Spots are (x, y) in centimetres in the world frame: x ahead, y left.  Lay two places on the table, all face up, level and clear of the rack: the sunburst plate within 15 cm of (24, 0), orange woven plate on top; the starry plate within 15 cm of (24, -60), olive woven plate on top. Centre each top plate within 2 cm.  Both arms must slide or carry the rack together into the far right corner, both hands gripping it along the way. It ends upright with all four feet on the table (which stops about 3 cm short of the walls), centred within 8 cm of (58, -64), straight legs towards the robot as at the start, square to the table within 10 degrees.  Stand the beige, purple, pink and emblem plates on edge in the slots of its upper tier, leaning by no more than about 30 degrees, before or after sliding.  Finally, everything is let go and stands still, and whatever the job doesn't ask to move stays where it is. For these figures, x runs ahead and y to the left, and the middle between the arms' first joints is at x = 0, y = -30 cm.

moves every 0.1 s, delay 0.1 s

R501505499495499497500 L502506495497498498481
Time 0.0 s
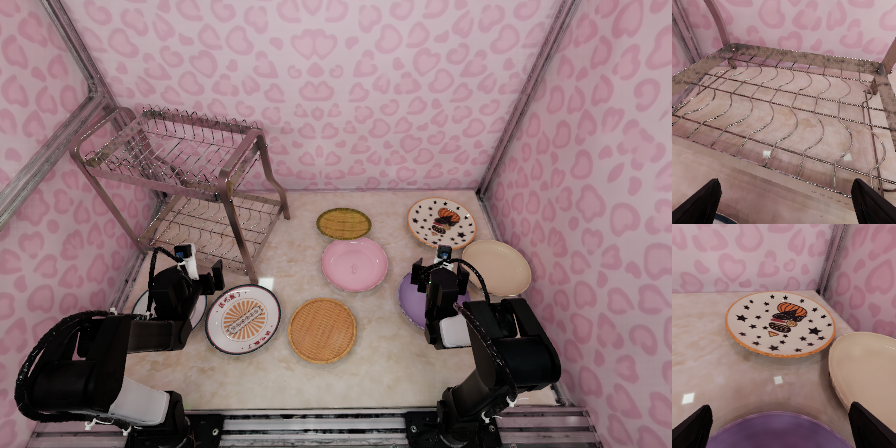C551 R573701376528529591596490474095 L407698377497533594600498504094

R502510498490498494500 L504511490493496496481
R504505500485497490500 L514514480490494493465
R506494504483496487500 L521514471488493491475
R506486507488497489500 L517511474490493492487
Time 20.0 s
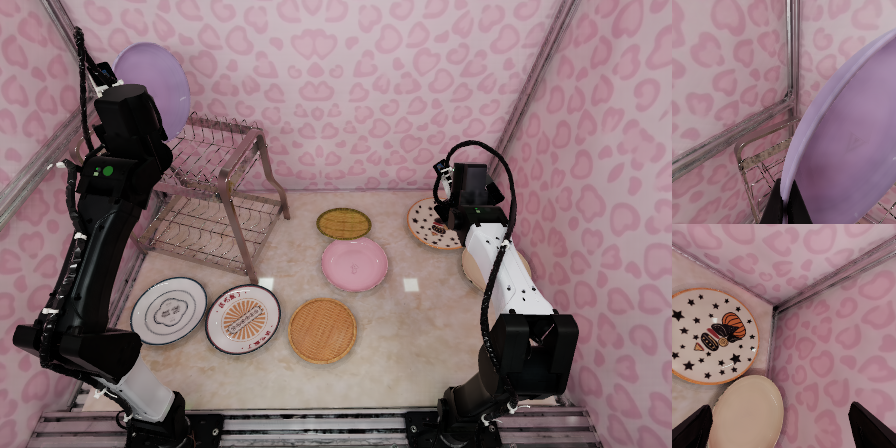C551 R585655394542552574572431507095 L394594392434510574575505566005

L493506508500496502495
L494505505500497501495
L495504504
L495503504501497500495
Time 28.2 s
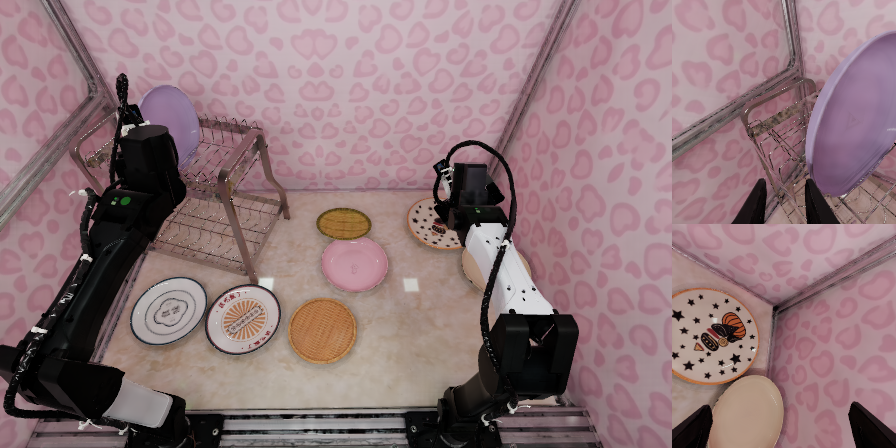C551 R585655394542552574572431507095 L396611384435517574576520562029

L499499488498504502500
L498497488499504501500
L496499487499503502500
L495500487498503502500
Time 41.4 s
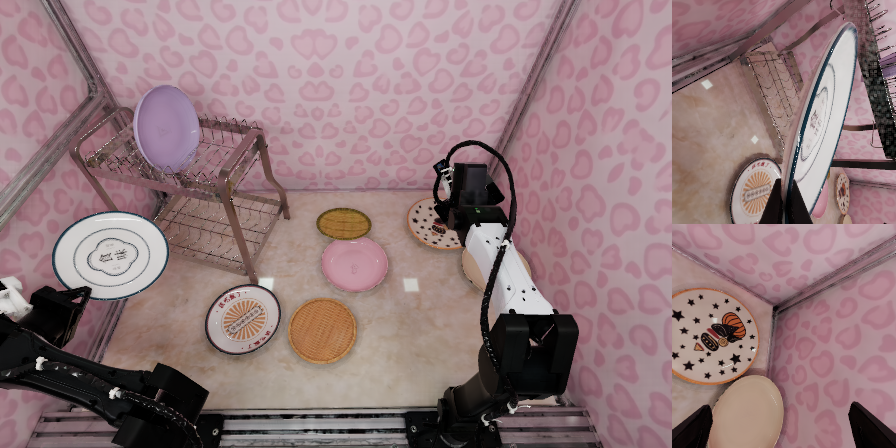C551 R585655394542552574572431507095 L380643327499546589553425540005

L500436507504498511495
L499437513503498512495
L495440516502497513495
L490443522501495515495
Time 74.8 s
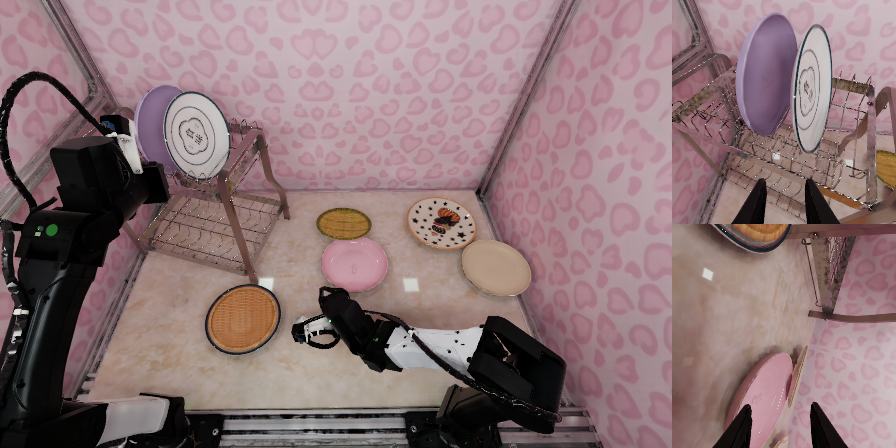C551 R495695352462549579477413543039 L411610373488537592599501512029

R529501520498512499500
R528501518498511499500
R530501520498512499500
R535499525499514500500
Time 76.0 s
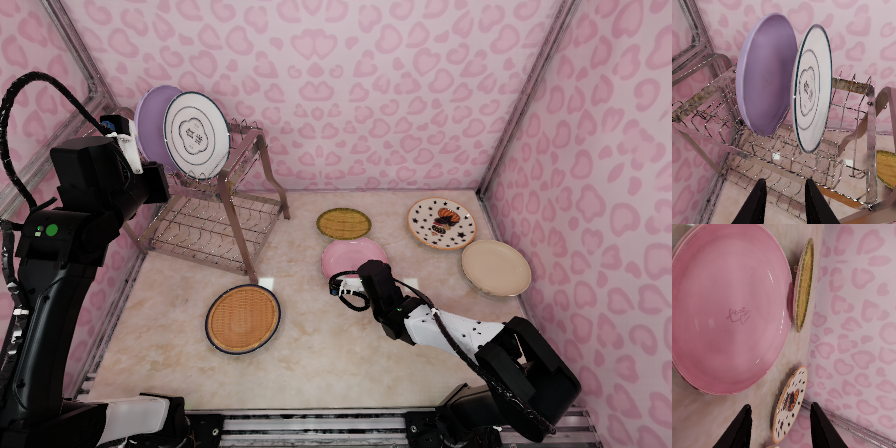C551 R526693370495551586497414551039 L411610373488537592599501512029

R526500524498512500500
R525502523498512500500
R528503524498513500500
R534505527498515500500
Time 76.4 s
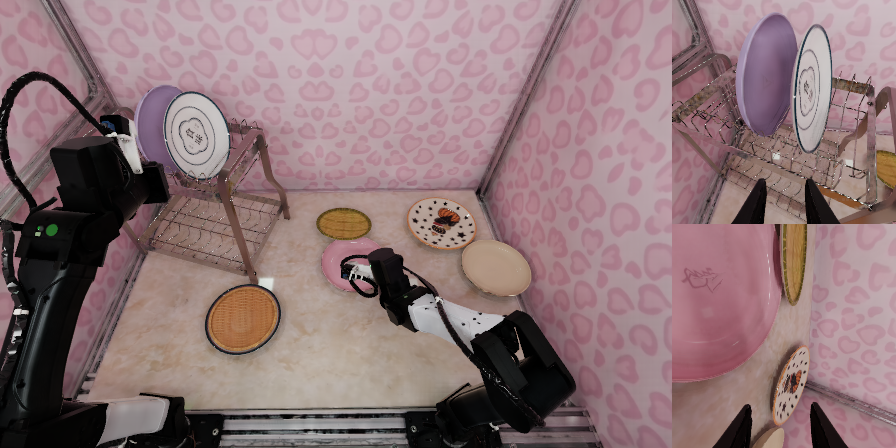C551 R535693377507552585505414551039 L411610373488537592599501512029

R529504523499512500500
R528505522499512500500
R529506523499513500500
R534507528499516501500
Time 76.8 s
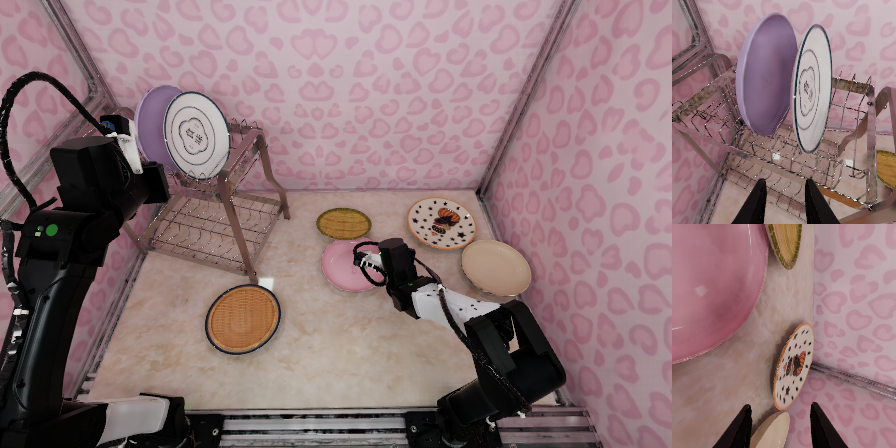C551 R546695383519553583512415551039 L411610373488537592599501512029

R528506523499513501500
R528509522499513500500
R528512523498513500500
R530514526498513500500
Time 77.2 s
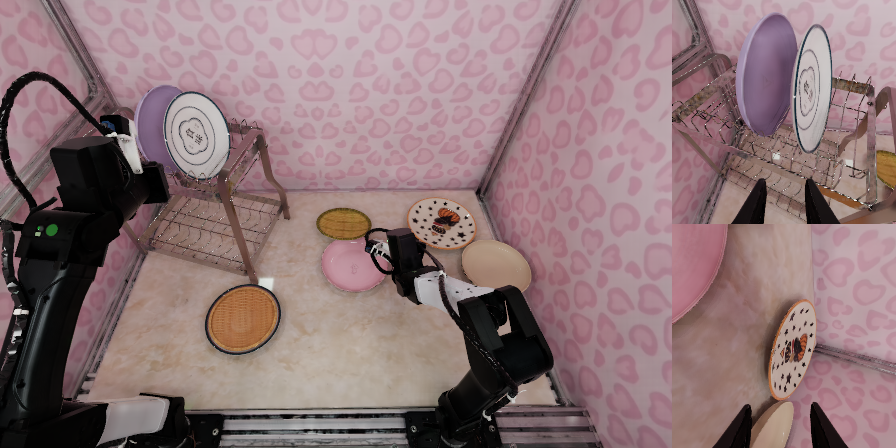C551 R555696389530553579520415549040 L411610373488537592599501512029

R527512521498512500500
R522512517498510500500
R517512516498508500500
R515513516498508500500
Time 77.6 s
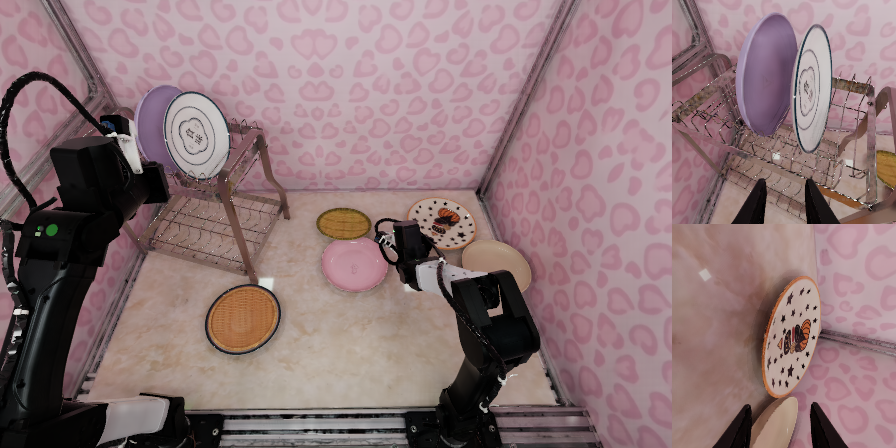C551 R562699394538554575526416548040 L411610373488537592599501512029

R515512513498507499500
R513511511498506499500
R511510510499505499500
R508508509499504500500
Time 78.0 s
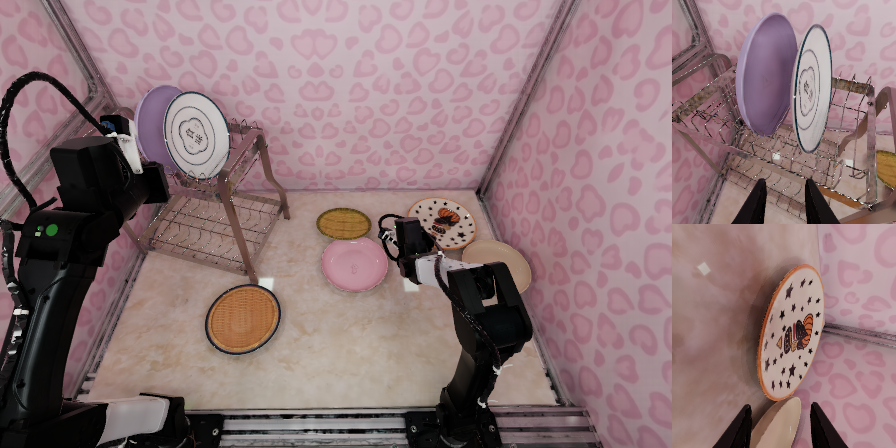C551 R566701397542555572529416547040 L411610373488537592599501512029

R508509509499504500500
R508508510499504500500
R509510510498505499500
R509510508498504499500
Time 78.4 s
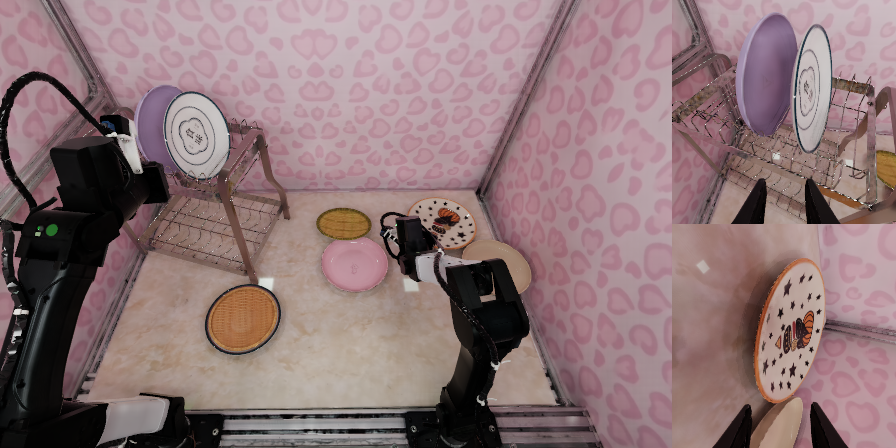C551 R567702398544555571530417546040 L411610373488537592599501512029

R507509506498503499500
R505508505498502499500
R504507505
R504507505
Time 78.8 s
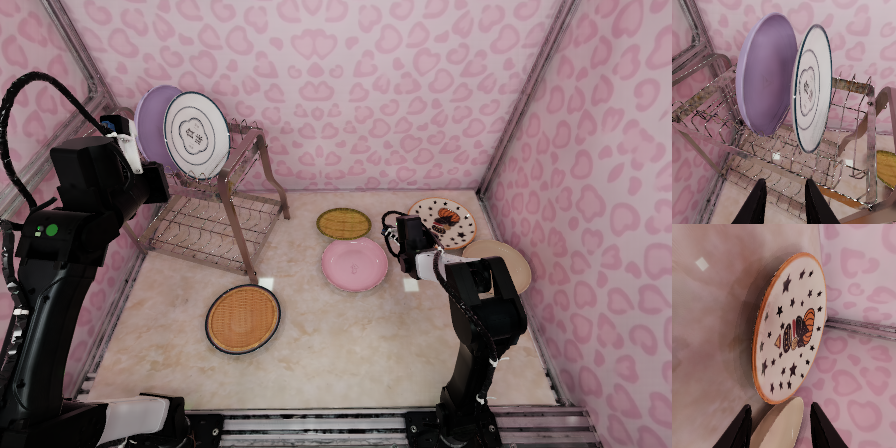C551 R568703399545555570531417546040 L411610373488537592599501512029

R503507505
R503507503
R502504501
R501501500
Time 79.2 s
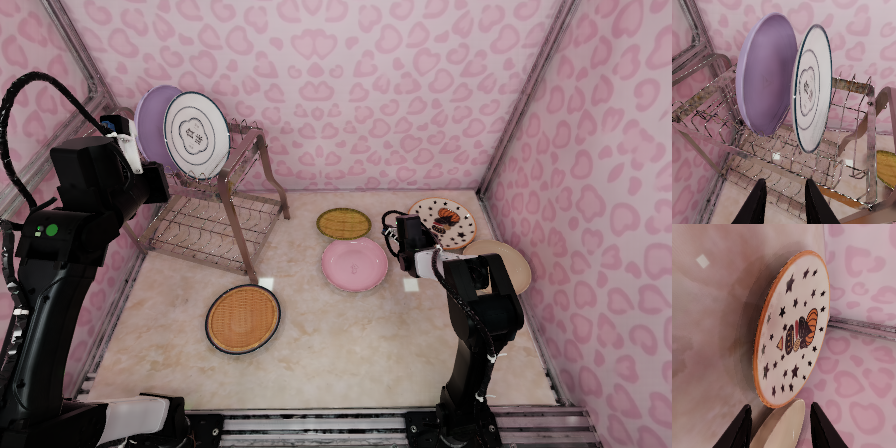C551 R569705400546556569531417547040 L411610373488537592599501512029

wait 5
R502504502
R503506504
R507513509
R510518514
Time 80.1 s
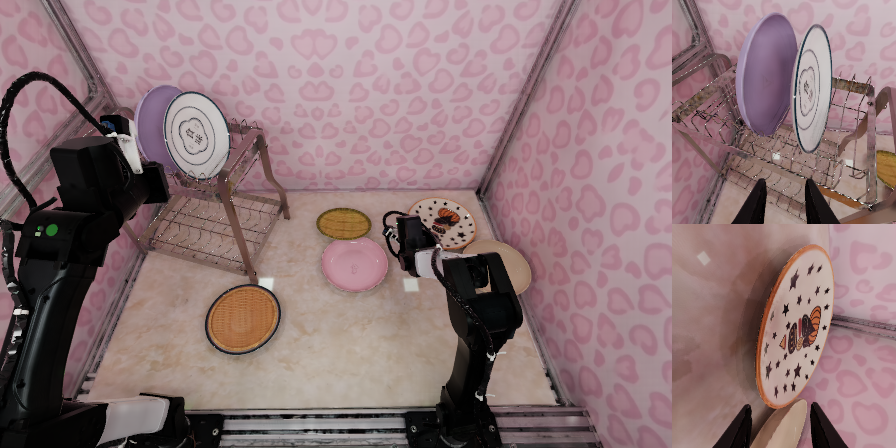C551 R571707400547557567531418548040 L411610373488537592599501512029

R511519519
R511518522503498501500
R506511522504497501495
R503505521504496501495
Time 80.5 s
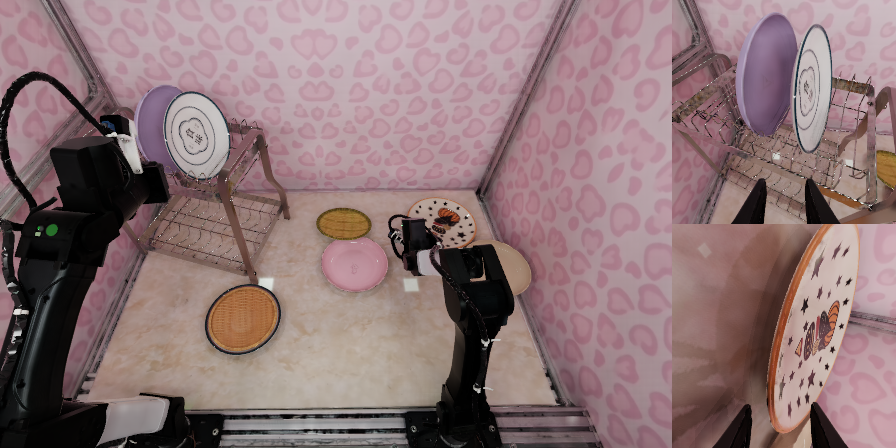C551 R576715404550558565532418548038 L411610373488537592599501512029

R499500517504495501495
R498498514503495501500
R496498509502496501488
R494499506502496501489
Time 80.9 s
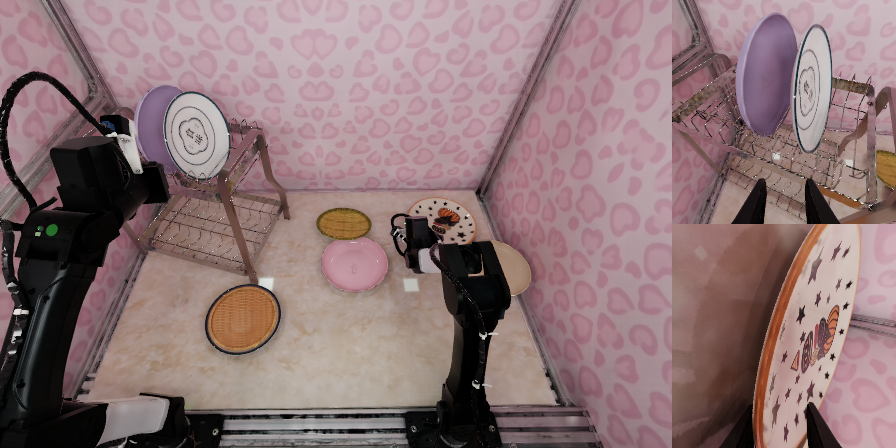C551 R578716407549556566532417547029 L411610373488537592599501512029

R494500504501496501472
R494499504502496501477
R495497504502497500493
R495500502501497501494
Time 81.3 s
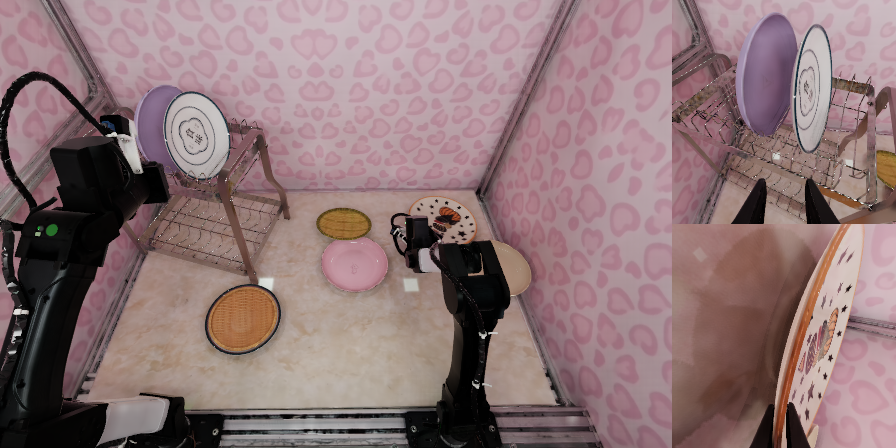C551 R578715407549556567532417546007 L411610373488537592599501512029

R495500502501497501494
R495500502501497501494
R493498503
R492497503
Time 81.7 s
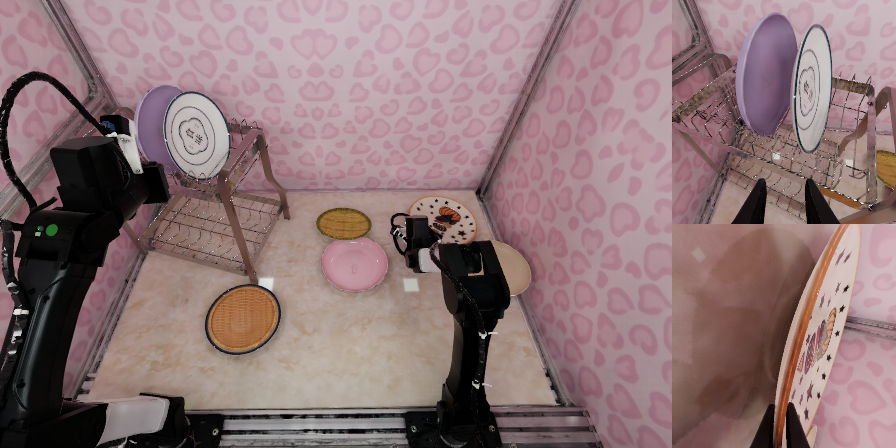C551 R577715408549555568531417546007 L411610373488537592599501512029

R488489505
R484481508
R480473510
R478466510
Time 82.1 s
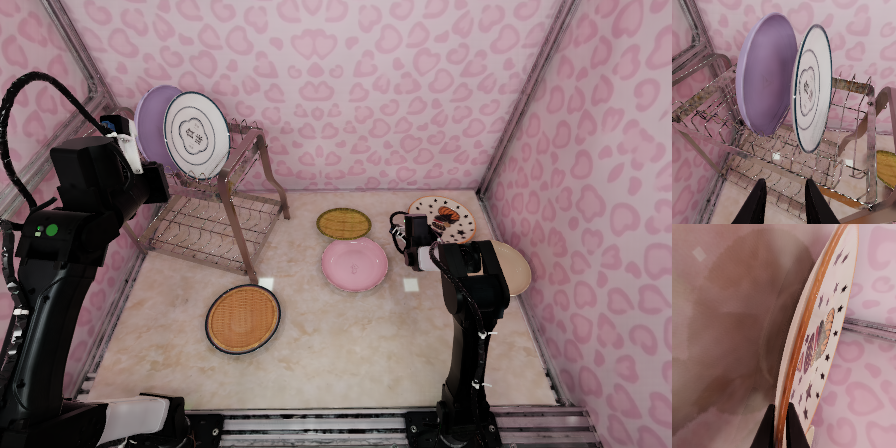C551 R575713409548556567530417547006 L411610373488537592599501512029

R482468507
R489467506503501501495
R496469505504502501495
R499470504505502501495
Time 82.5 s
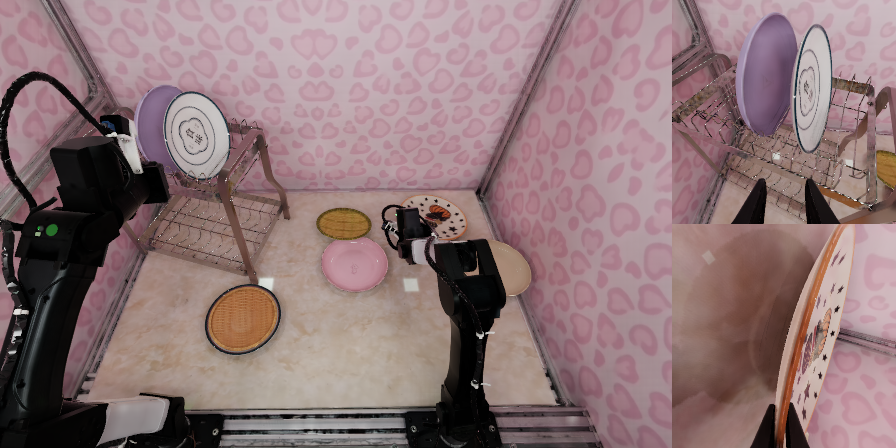C551 R571712411546560566530420552006 L411610373488537592599501512029

R499471504506502501495
R499471504507502501495
R499471504507502501495
R499471504507502501495
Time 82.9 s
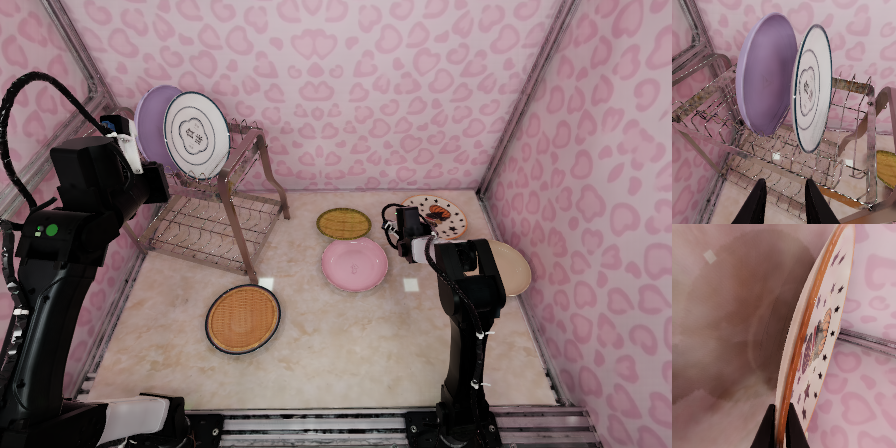C551 R571712410546560566530420552006 L411610373488537592599501512029

R499473505507502500495
R500475507508502500495
R501477509508502500495
R502480509508502500495
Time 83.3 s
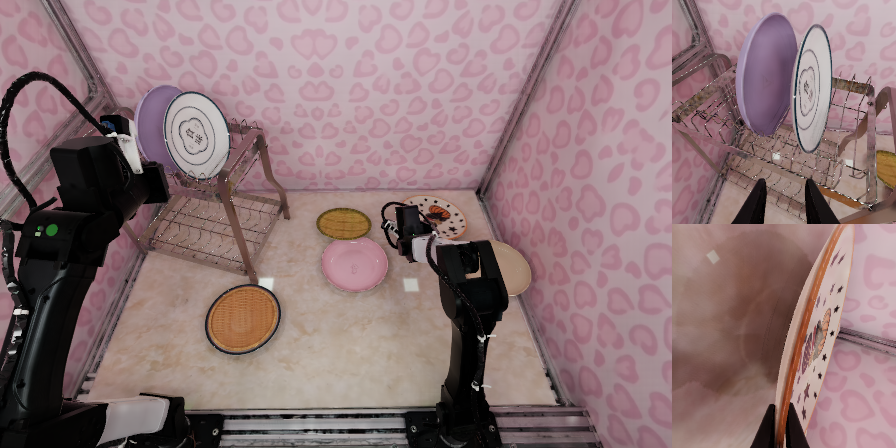C551 R570709410545561566531420552006 L411610373488537592599501512029

R502484508506502499495
R503489506505502499495
R503494504503502499495
R502497502
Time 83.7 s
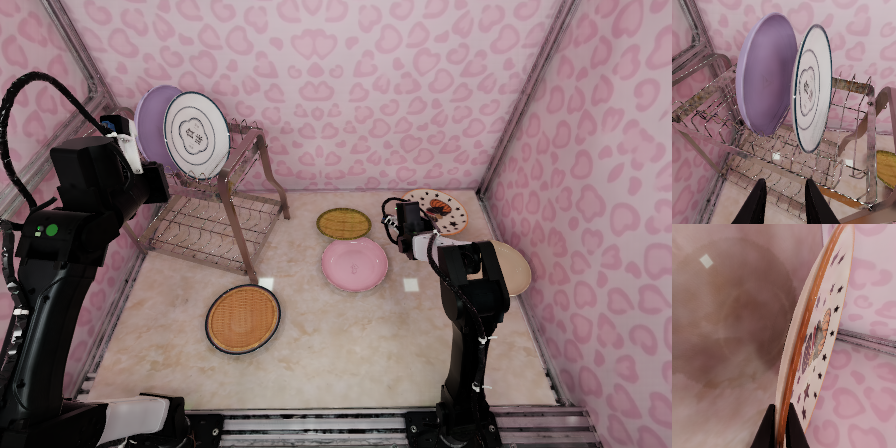C551 R570705411546558568531418548006 L411610373488537592599501512029

R502498501
hold
hold
hold
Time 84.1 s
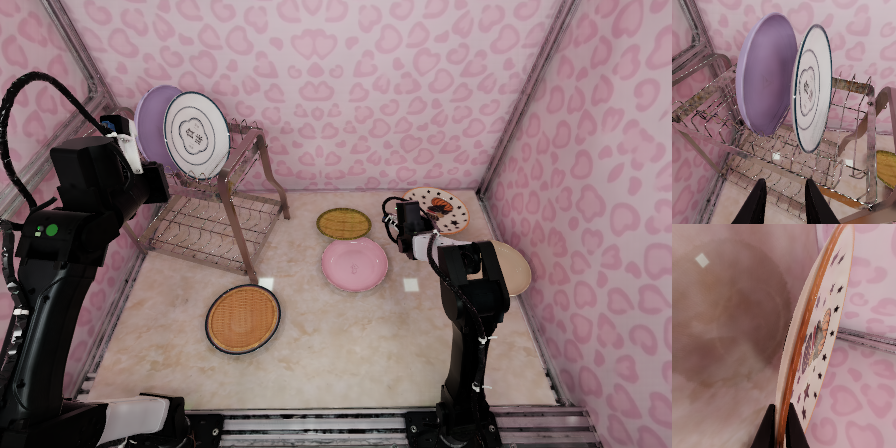C551 R570705412547557568531418547006 L411610373488537592599501512029

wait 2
R500499494501503499495
R499497488503505498495
R494495475503507496495
R490495462503508495495
R490499460501507495495
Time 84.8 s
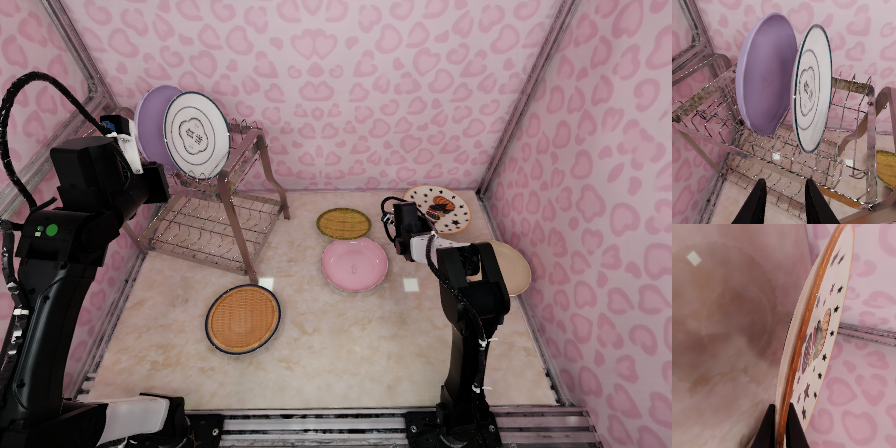C551 R568701407551552568531415542006 L411610373488537592599501512029

R492502457500507495495
R494506455499507496495
R495508449498508495495
R497509456497507495495
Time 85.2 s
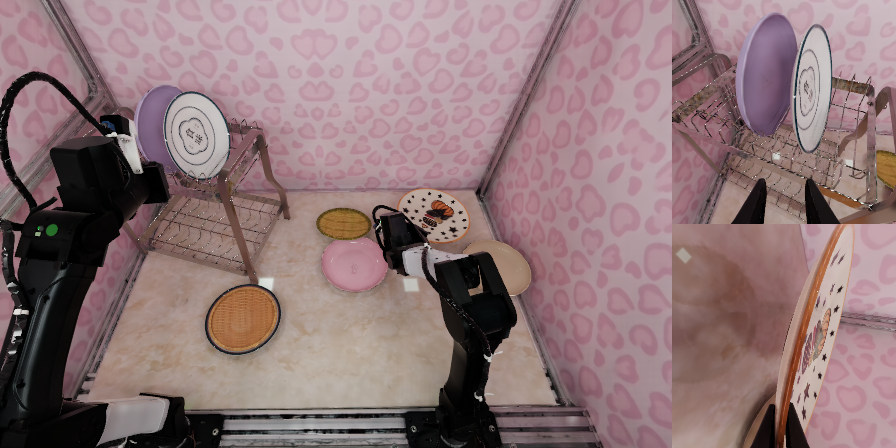C551 R562698397555548569531412537006 L411610373488537592599501512029

R498511454495506495495
R500514450493506495495
R501516442492506494495
R503517449491505493495
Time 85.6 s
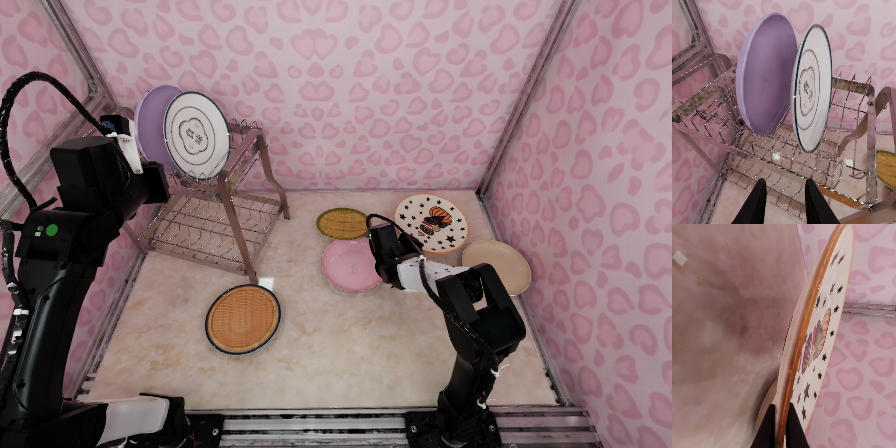C551 R557696386556546569533411533006 L411610373488537592599501512029

R505517448491505493495
R507518445491505493495
R508518438490505492495
R510517446490505491495
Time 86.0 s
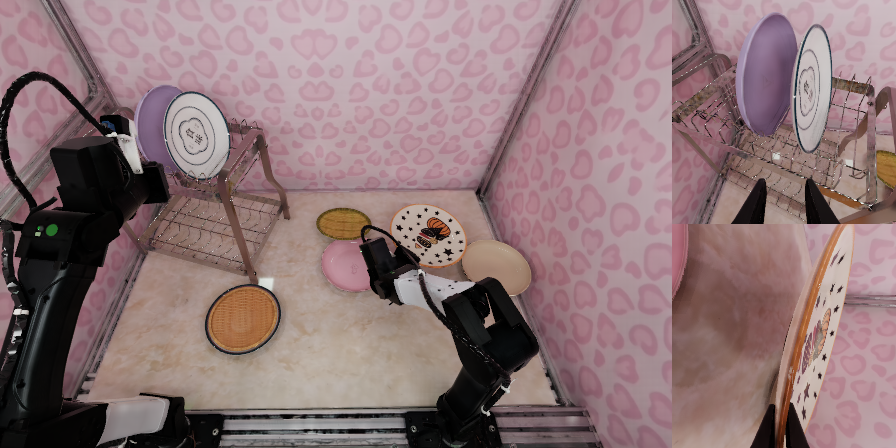C551 R553696375555547569535412533006 L411610373488537592599501512029

R513517446490505490495
R516517442491505489495
R517518435490504488495
R519516443490504487495
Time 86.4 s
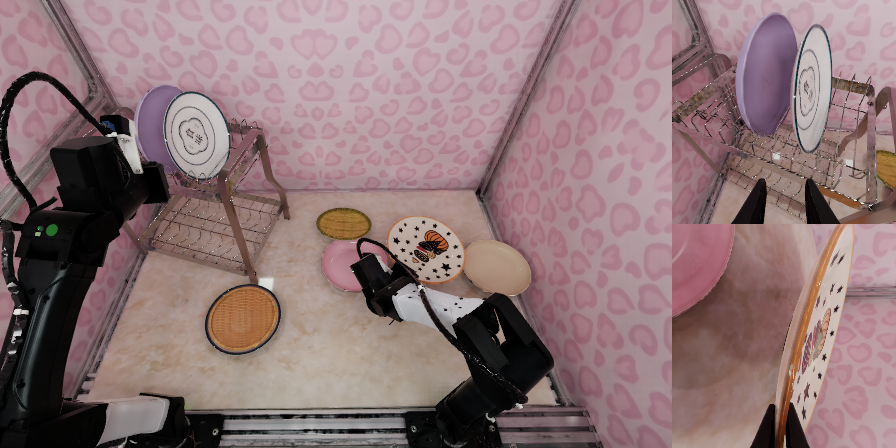C551 R550697363553549569538413533006 L411610373488537592599501512029

R521515445490504487495
R523514442491504486495
R523514436491503485495
R526512448491503484495
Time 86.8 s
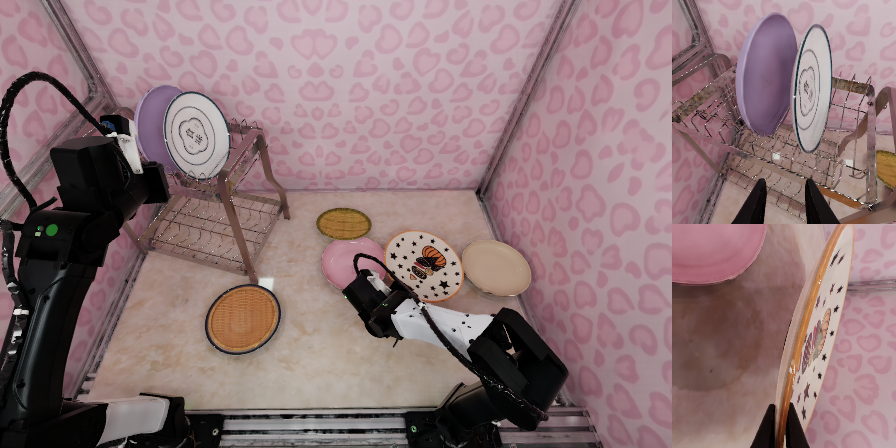C551 R546698350549552570542416534006 L411610373488537592599501512029

R527514450491502484495
R526515448491500484495
R525516448491498483495
R523519452490496482495
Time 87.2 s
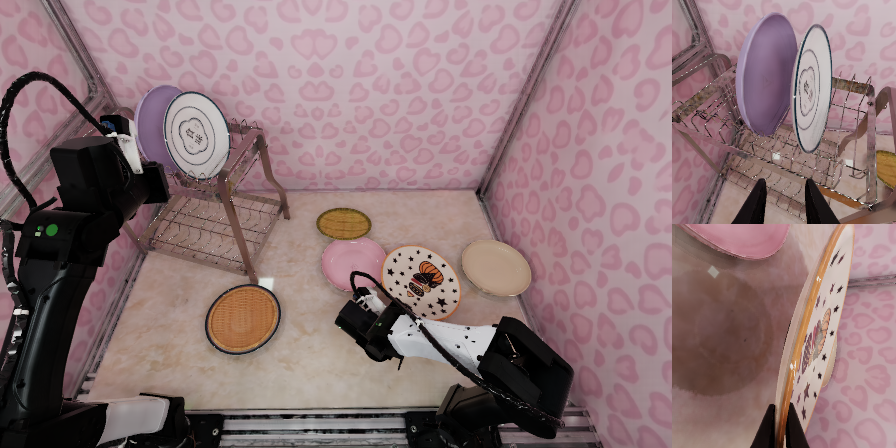C551 R543701340545554571544417535006 L411610373488537592599501512029

R526521458490497481495
R528522462489497480495
R531523469489498478495
R535523475489499476495
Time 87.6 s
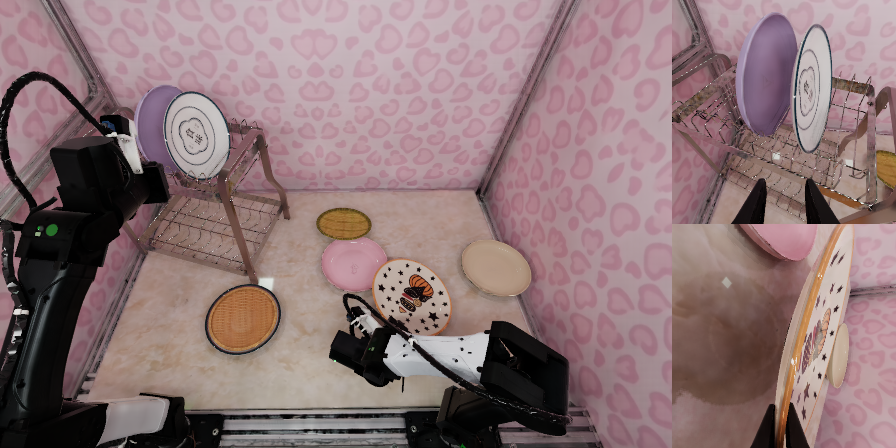C551 R539705332538556573546420538006 L411610373488537592599501512029

R537522479490500475495
R536518481491499476495
R535515484492499476495
R536514485492499476495
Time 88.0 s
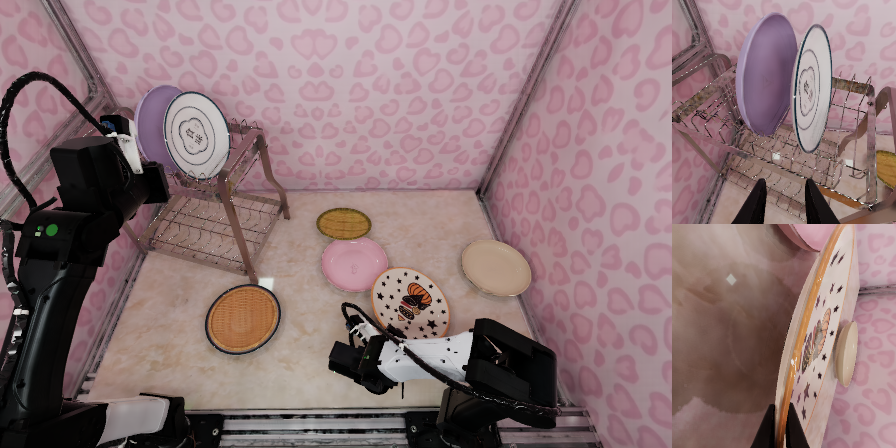C551 R539709330538558572546420539006 L411610373488537592599501512029

R537515486492499475495
R538513486492499475495
R538512486492499475495
R538512486492499475495
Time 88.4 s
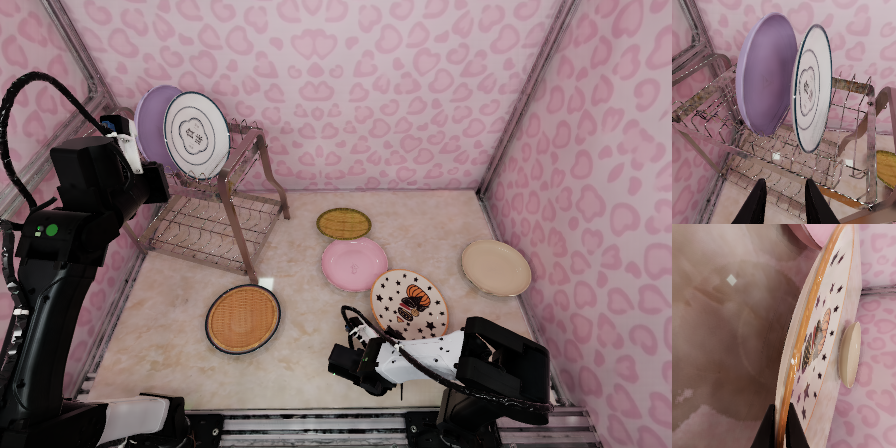C551 R539711330539557572545420539006 L411610373488537592599501512029

R538511485492499476495
R538511485491500476495
R537510485491500477495
R537510484491500477495
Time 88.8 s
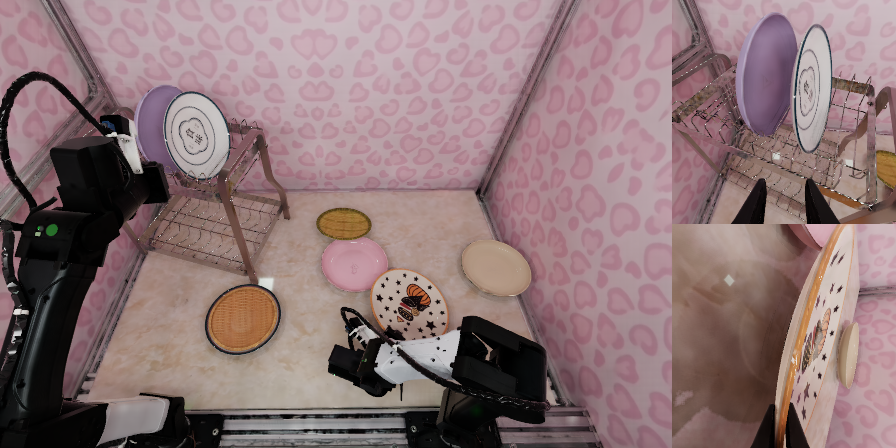C551 R539712331539556573544419538006 L411610373488537592599501512029

R537509484490500477495
R537509484490500477495
R535508485491500479495
R529505487491501483495
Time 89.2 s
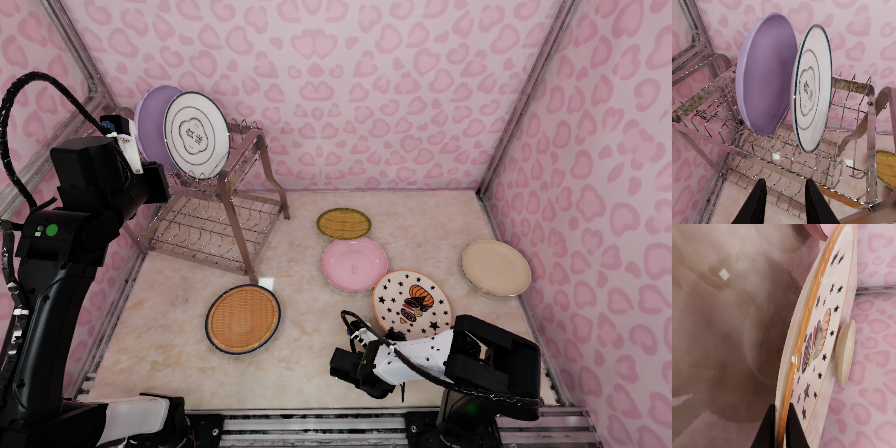C551 R543713330544553572536416540006 L411610373488537592599501512029

R522501489493501487495
R515499492494501491495
R512498494495501492495
R510498495496500494495
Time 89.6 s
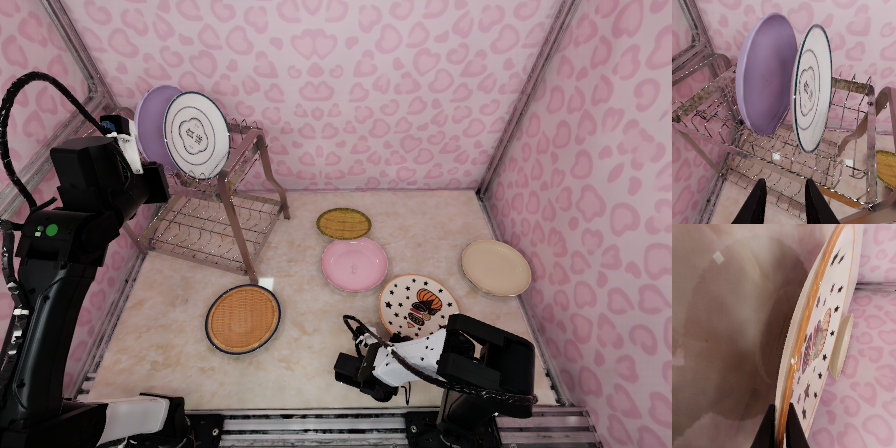C551 R546714328548553570531415543006 L411610373488537592599501512029

R507498496497500495495
R505498498498500496495
R503498499
R501498501
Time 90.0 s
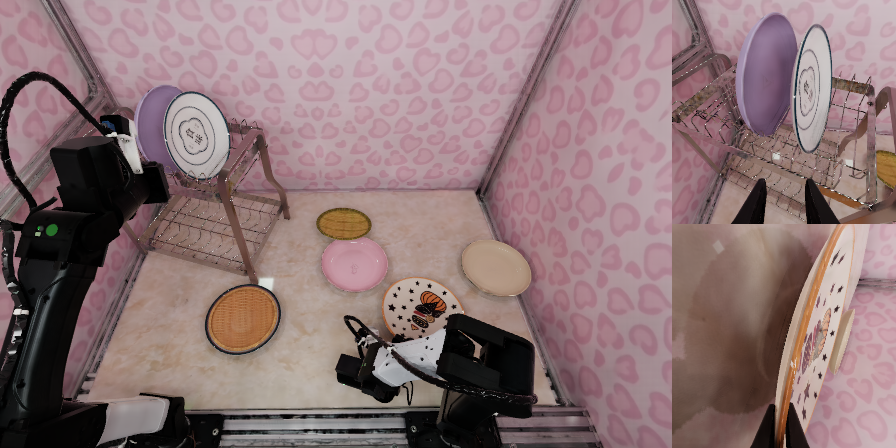C551 R548714327550554568528416546006 L411610373488537592599501512029

R500498501
R499498502
R498498502
R498498502
R498498502
R498498502
R498499502
R498499501
R498498501
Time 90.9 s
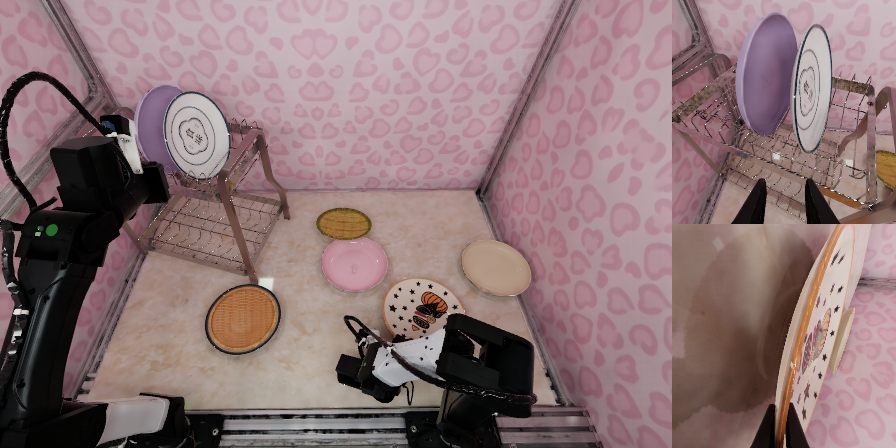C551 R548714326550554568527416546006 L411610373488537592599501512029

R499498501
R500498502501499500514
R501497502501499500507
R502496502501499500519
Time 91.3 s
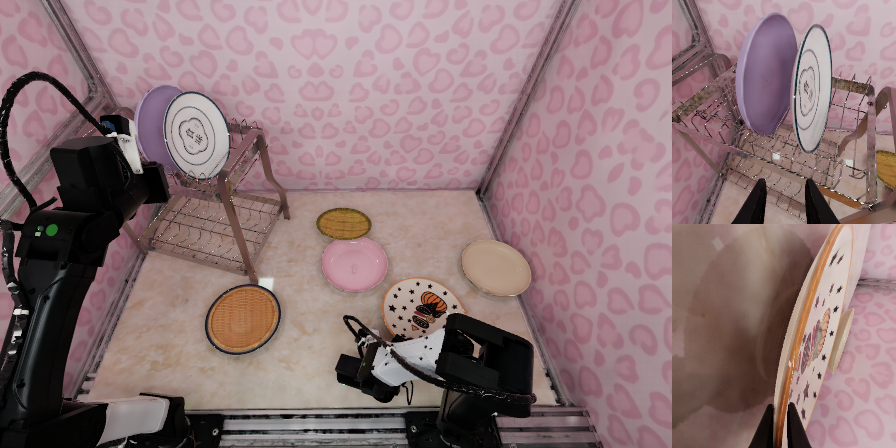C551 R548714327550553568526415546016 L411610373488537592599501512029

R502496501500500501511
R503496497500502502507
R504497493500504502500
R501496486500504501500
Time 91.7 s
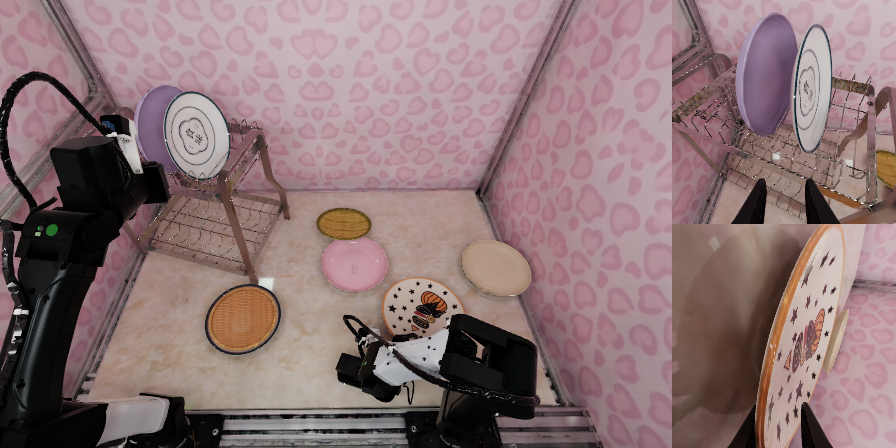C551 R549712327551552569525415545026 L411610373488537592599501512029

R499495481499504501500
R494490476498503501500
R493485473497503501500
R493479474497504501500
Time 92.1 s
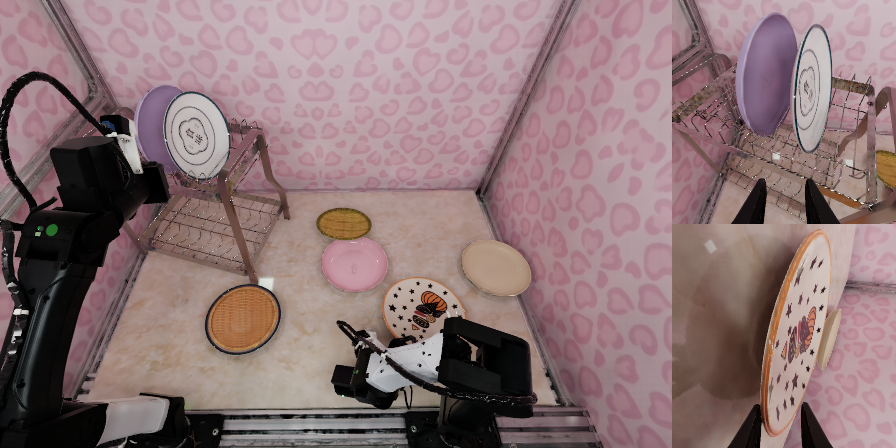C551 R544707323549550572524413543026 L411610373488537592599501512029

R495476475496504501500
R502480478495506501500
R507485481494506501500
R511493485494507501500
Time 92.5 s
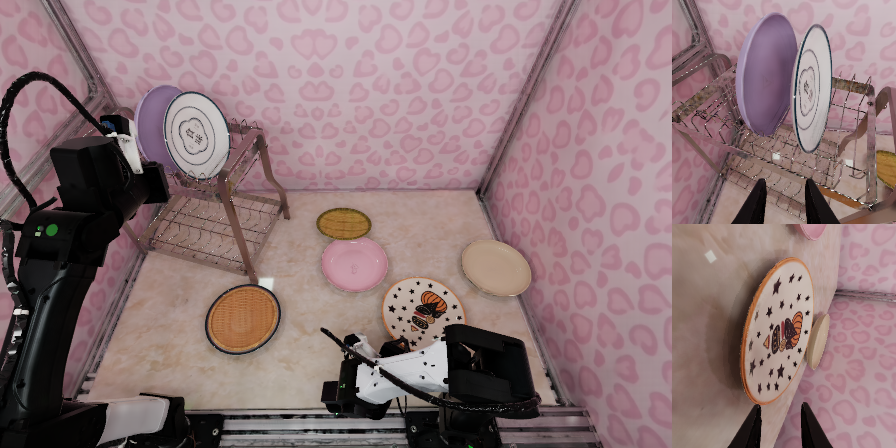C551 R539699319546549574524413543026 L411610373488537592599501512029

R511500488494507501500
R509504489495506501500
R507506490495506502500
R506507490495505503500
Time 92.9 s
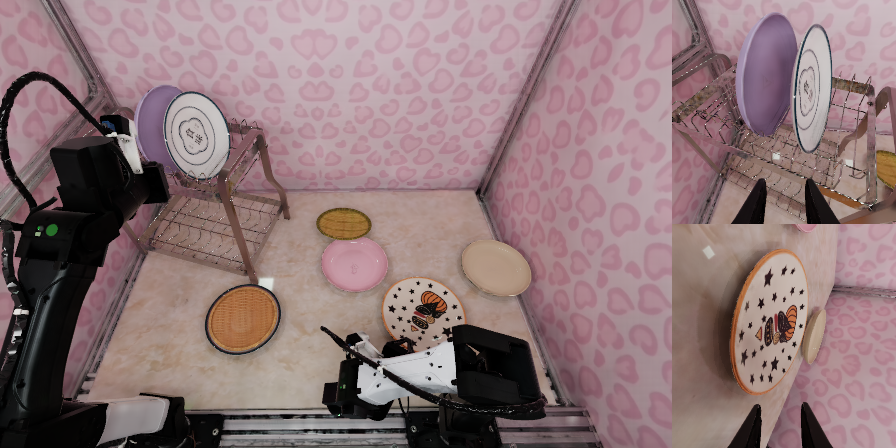C551 R541697318548548573523413543026 L411610373488537592599501512029

R505507490495505503500
R504506491495505502500
R504505493496504501500
R503503496497502501500
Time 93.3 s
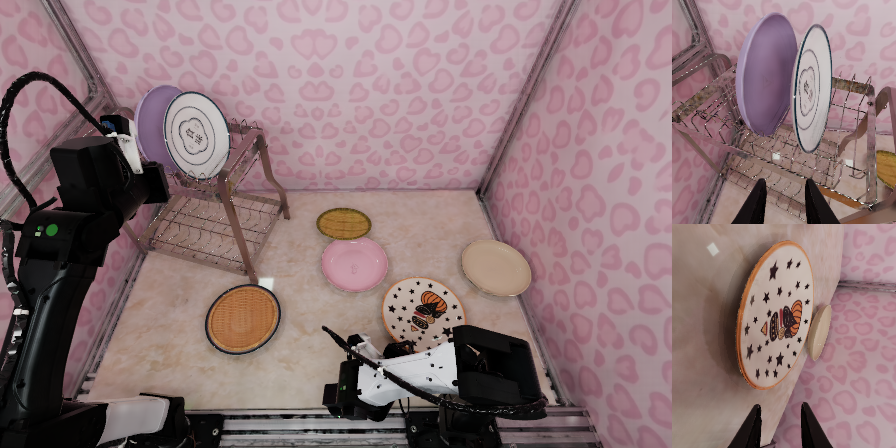C551 R542698317550552570527415545026 L411610373488537592599501512029

R502502498
hold
hold
hold
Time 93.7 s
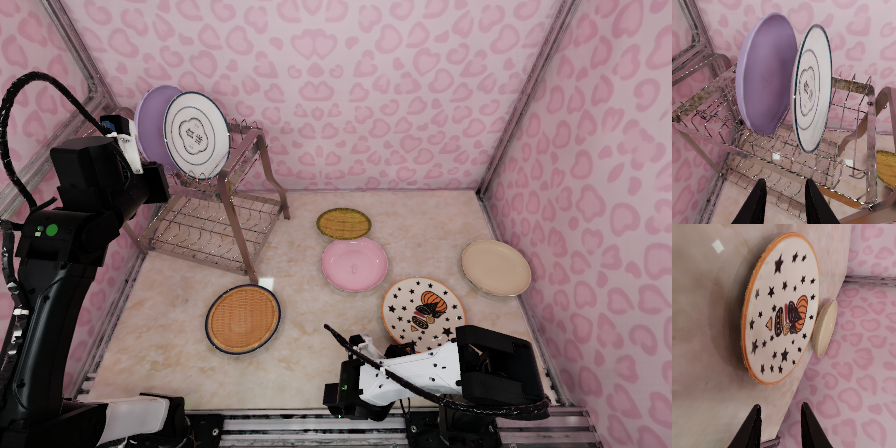C551 R542699316550554568528416545026 L411610373488537592599501512029

hold
R495500506499496498506
R490499510498493497506
R481496521498490498511
R471492532498488500509
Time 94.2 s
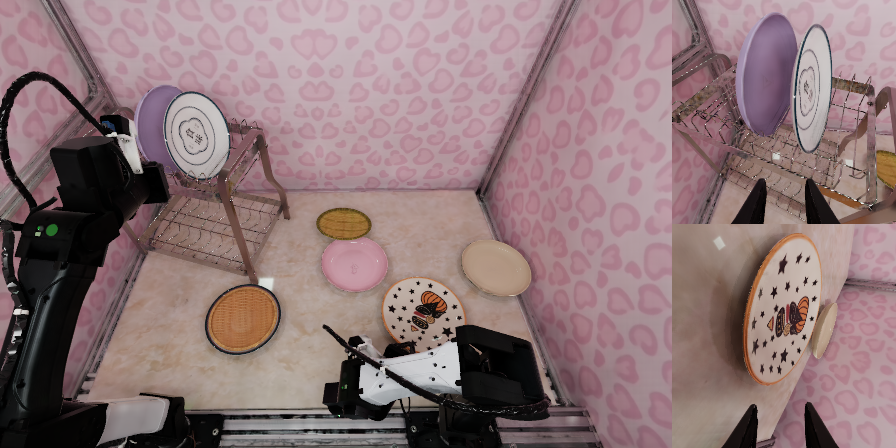C551 R542699317550554568523416550035 L411610373488537592599501512029

R464489540499487503507
R461487544500486505500
R465488539501486504500
R466488540502487504500
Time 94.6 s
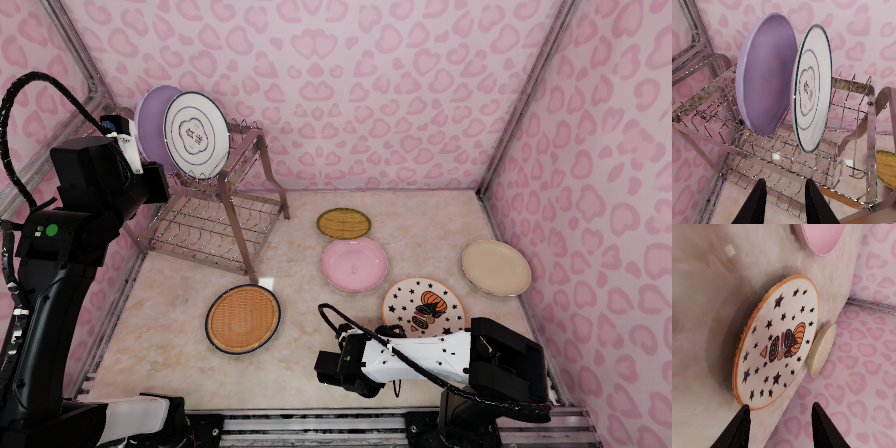C551 R535697327543559568521420556041 L411610373488537592599501512029

R465487543502487504500
R468487541503489505500
R467485544504489506500
R466485546504488506500
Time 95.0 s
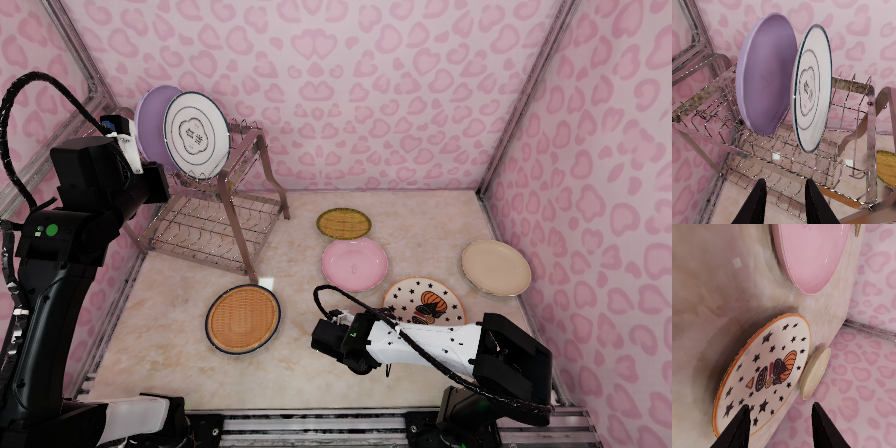C551 R529696337536562570516422560041 L411610373488537592599501512029

R467484545504489507500
R466485547503488508500
R465487548502487508500
R465489550502487508500
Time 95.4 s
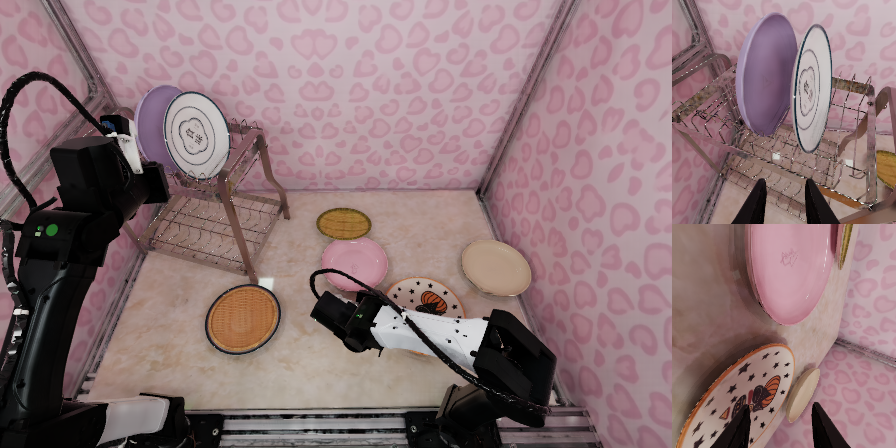C551 R524694349528563572513423562041 L411610373488537592599501512029

R465490553503486508500
R465490554503485508500
R466489555503485508500
R465487557504484509500
